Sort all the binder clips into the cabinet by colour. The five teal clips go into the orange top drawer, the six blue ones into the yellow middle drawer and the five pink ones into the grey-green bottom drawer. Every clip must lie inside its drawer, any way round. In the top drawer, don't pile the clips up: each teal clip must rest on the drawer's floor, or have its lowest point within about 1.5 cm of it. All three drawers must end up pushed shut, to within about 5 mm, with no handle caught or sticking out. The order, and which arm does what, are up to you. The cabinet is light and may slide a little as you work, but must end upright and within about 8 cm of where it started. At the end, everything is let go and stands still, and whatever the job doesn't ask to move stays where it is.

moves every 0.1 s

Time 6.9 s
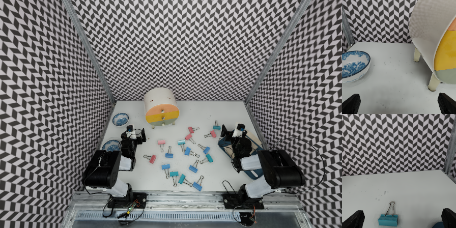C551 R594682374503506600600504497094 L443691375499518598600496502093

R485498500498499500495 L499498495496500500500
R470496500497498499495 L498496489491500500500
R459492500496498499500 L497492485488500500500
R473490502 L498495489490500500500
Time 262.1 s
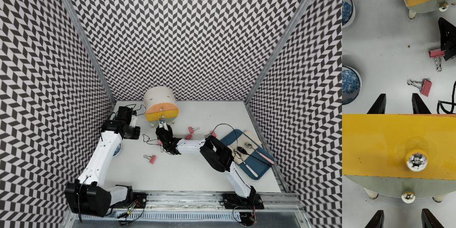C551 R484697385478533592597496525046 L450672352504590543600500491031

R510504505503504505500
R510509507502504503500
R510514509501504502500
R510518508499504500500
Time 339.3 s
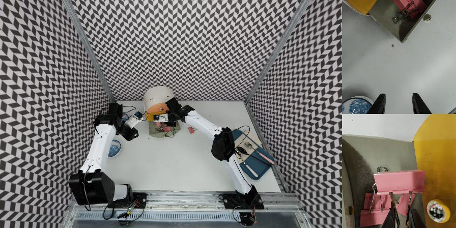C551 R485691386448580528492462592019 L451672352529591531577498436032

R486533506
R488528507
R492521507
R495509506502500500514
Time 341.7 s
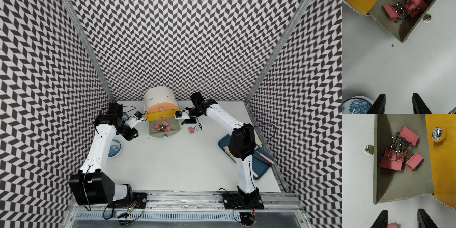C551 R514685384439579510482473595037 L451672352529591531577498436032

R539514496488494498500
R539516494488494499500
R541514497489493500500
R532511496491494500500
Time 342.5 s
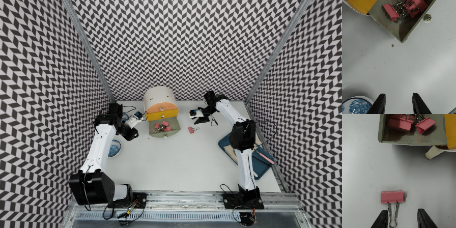C551 R538694390439579496474485595037 L451672352529591531577498436032

R531518498493496502500
R528517498493496503500
R527517499494496503500
R524517496493497503500
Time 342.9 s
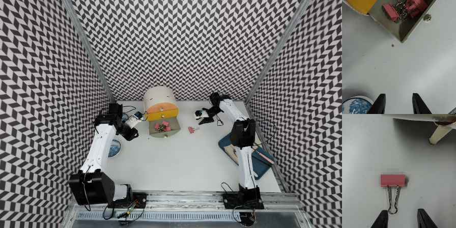C551 R546700392438578492472487595037 L451672352529591531577498436032

R516516493493498502500
R506514491494498502500
R498512490495499502500
R496512490495499502500
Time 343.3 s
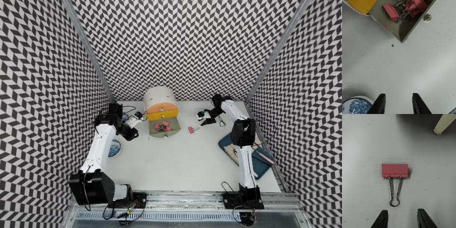C551 R550704393437577491471488595037 L451672352529591531577498436032

R496513490495500501500
R495511491496500501500
R495511491495500501500
R496510491495500501500
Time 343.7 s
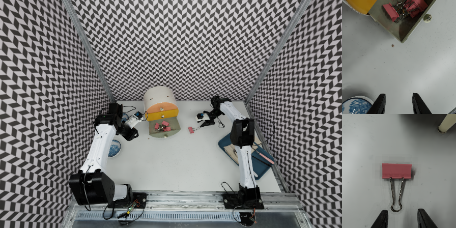C551 R549707392437577490470487595037 L451672352529591531577498436032

R497507492496500501500
R498507491495501501500
R499506490494501501500
R499504490494501501500
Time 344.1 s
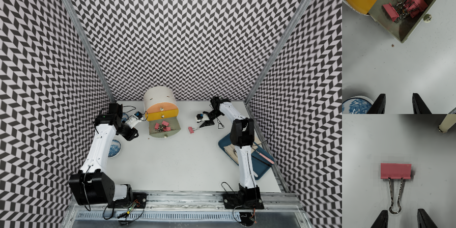C551 R548709393437577491470487594037 L451672352529591531577498436032

R499502490494501501500
R499502490494501500500
R499502490494501500500
R499502490494501500500
R499502490494501500500
R500502490494501500500
R500502490494501500500
R500502491495501501500
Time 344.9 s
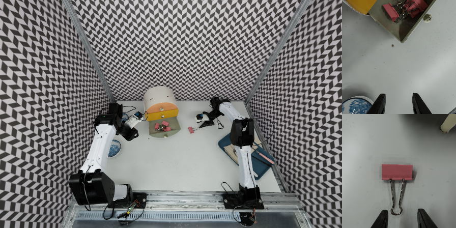C551 R548709392437577490470488595037 L451672352529591531577498436032

R500501493496501501500
R500501494496501501500
R500498496497501500500
R500498496
R500498496
R500498496
R500498496
R500498496
R500498496
R500498496
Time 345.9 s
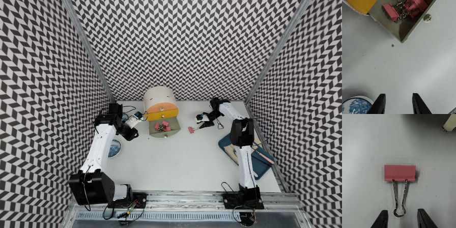C551 R548710391437577488470490595037 L451672352529591531577498436032

R500498497
R500498498
R500498499
hold
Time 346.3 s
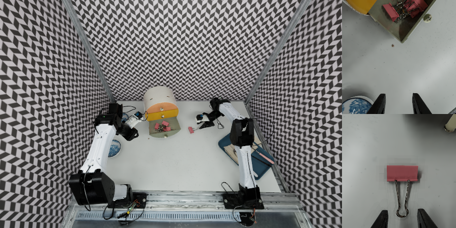C551 R548710390437577487471492595037 L451672352529591531577498436032

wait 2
R497500500
R494501500
R492503499
R491504499
R492506500501501501500
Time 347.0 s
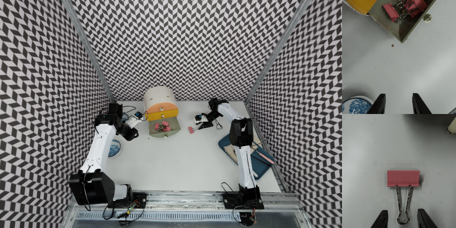C551 R546711389437577486470493595037 L451672352529591531577498436032

R492505501
R494502502503501501500
R495501503503501501500
R495501504503500501500
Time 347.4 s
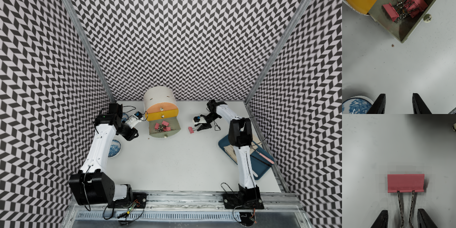C551 R544713388437577486471494596037 L451672352529591531577498436032

R495500504504500501500
R495502503503500501500
R495505502503500501500
R495505502
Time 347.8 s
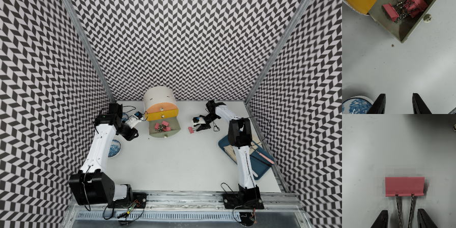C551 R543715388437577486471493595037 L451672352529591531577498436032

R495505503
R496502503
R497504503
R498507502
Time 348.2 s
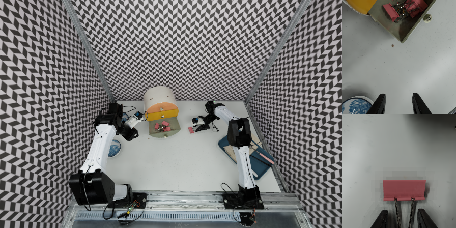C551 R541717388437577487471492595037 L451672352529591531577498436032

R498506502
R498507502
R498508502
R499510501
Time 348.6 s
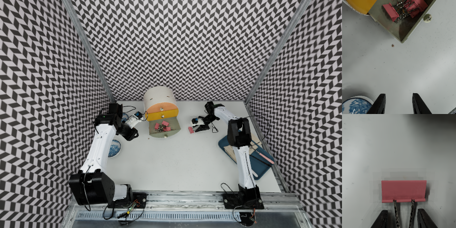C551 R541718389437576488471491595037 L451672352529591531577498436032

R499511501
R499513500
R500500500
R500500500500500500500
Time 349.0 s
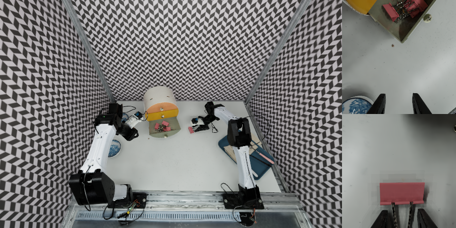C551 R540718389435575488472491595037 L451672352529591531577498436032

hold
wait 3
R500500501500500500471
R500500501500500500471
R500500501501500500486
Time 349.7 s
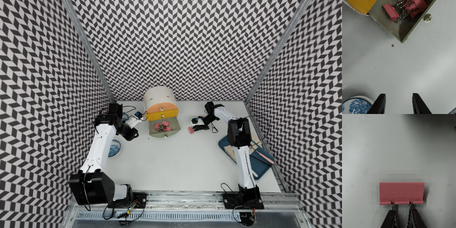C551 R540718389435575488472491595020 L451672352529591531577498436032

R500500501501500500488
R500501501501500500488
R500500501501500500488
R508486503
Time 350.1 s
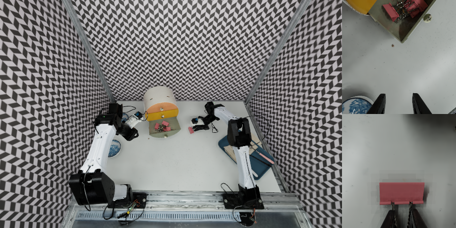C551 R540718388435575487472492595020 L451672352529591531577498436032

R516471504
R519455505
R519446504504500500490
R499444498508501501490
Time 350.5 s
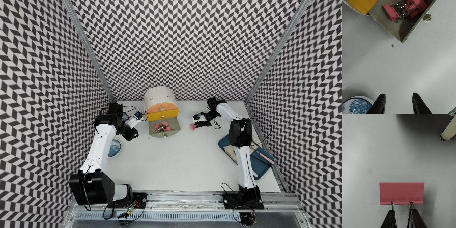C551 R543708390435575488472491596020 L451672352529591531577498436032

R476443491512501502490
R456438490517502502490
R442437493521502503490
R440442498522504503490
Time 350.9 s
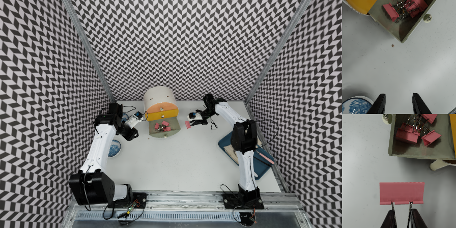C551 R529692384434575495471480594020 L451672352529591531577498436032

R444449503521507503490
R454460509519508502490
R459466511517508501490
R463469511515508501490
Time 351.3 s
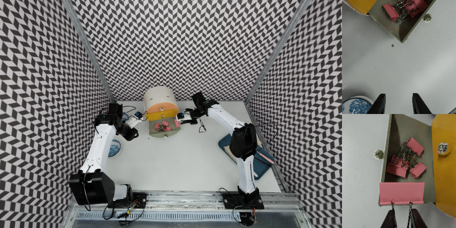C551 R512684381433574505472469591020 L451672352529591531577498436032

R476473512513507501490
R473472513513506501490
R469473514513506501490
R460475513513505500490
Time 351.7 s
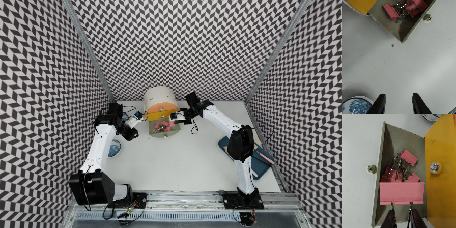C551 R503679380434574511474463589020 L451672352529591531577498436032

R467485511510504500490
R468502511506504498490
R472513513504505496490
R470513514503505496490
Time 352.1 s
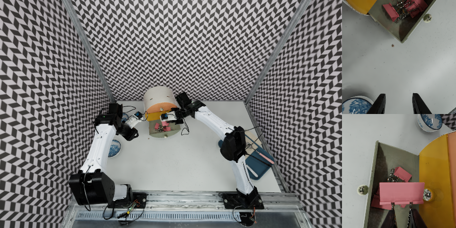C551 R491679380435575514473460588020 L451672352529591531577498436032

R473511512503504496490
R478510508503503497490
R486510509503503498490
R492510511503504499490
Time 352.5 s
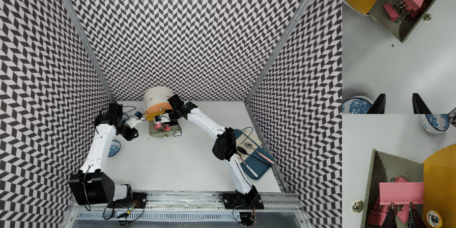C551 R484683379437577513472462588020 L451672352529591531577498436032

R493508513504504499490
R492505513505503500490
R490503512505502501490
R490503511505502501490
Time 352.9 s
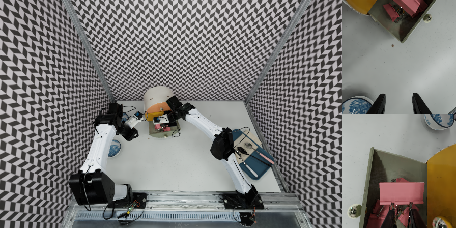C551 R482686380439578513472463589020 L451672352529591531577498436032

R491503512505502501490
R491503511505502501490
R493501512505503501490
R494498512505503501490
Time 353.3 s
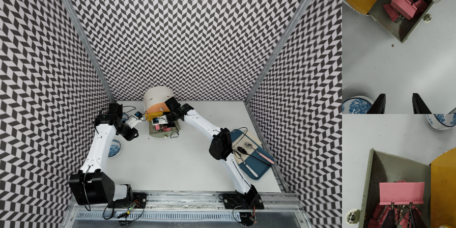C551 R481689379439578512472464589020 L451672352529591531577498436032

R495495512506503502490
R496495512506502502490
R497496511505502501490
R497496511505502501490
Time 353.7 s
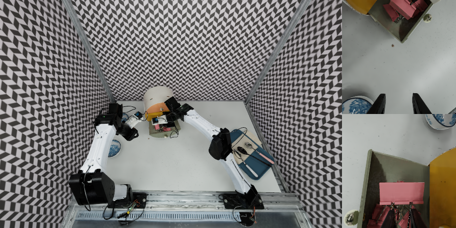C551 R480688380439578513472464589020 L451672352529591531577498436032

R497496511505502501490
R497497511505502501490
R497498510505502501490
R497498509505502501490
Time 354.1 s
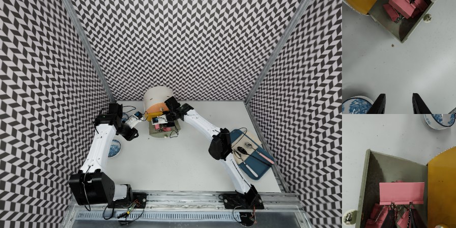C551 R480688380439578514472463589020 L451672352529591531577498436032

R497498509504501501490
R497498508504501501490
R497498508504501501490
R498498507504501501490
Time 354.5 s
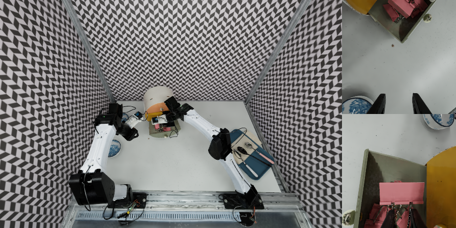C551 R480688381439578515473462588020 L451672352529591531577498436032

R498498507504501501490
R498498507503501501490
R498498507504501501490
R498498507504501501490
R498498507504501501490
R498498507503501501490
R498498507503501501490
R498498506503501501490
R498498506503501501490
R498498506503501501490
R498498506503501501490
R498499505503501501490
R498499504
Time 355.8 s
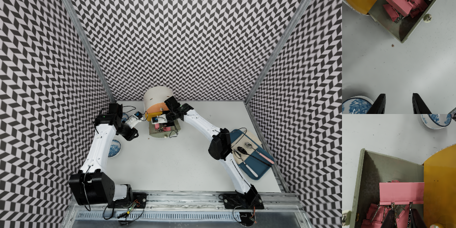C551 R480688382439578516473461588020 L451672352529591531577498436032

R499500503
R499499502
R499498502
R499499502
R499498502
R496505497503500500490
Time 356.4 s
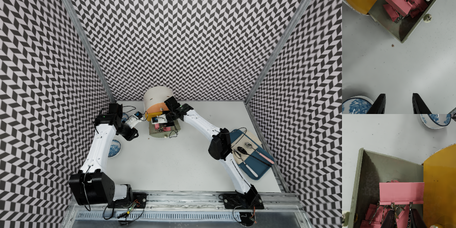C551 R480688382439578517473460588020 L451672352529591531577498436032

R493511492506499500490
R491516489506500500490
R489502491507500503490
R487480501510501507490
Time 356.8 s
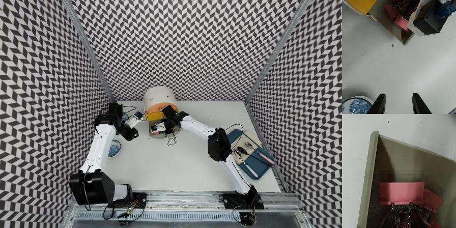C551 R479703376444582513469465588020 L451672352529591531577498436032

R490472505509501508490
R493473505507501506514
R496475504506501505513
R497476503505501504510
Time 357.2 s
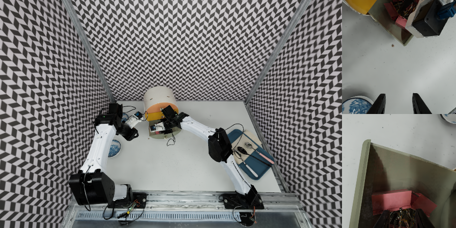C551 R477701377441579517471460587032 L451672352529591531577498436032

R499478502504501503500
R499478501504501503500
R500477502504501503500
R505463506503501503500
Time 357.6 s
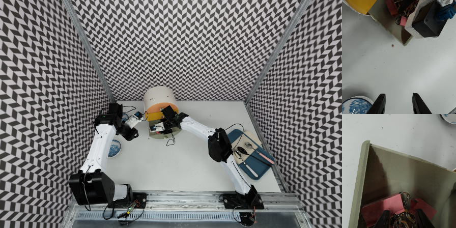C551 R476701377441579518471459587032 L451672352529591531577498436032

R511448511503500503500
R516442509504505505500
R519447504504510506500
R522473492502517506500
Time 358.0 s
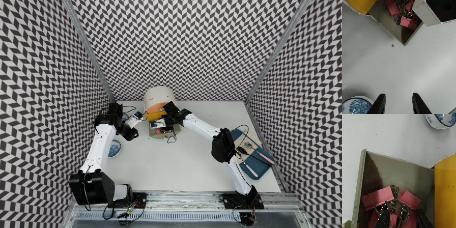C551 R478691378440577520474458587032 L451672352529591531577498436032

R517483489504522509500
R513488491506525513506
R504485491509526516506
R501482493510526519505
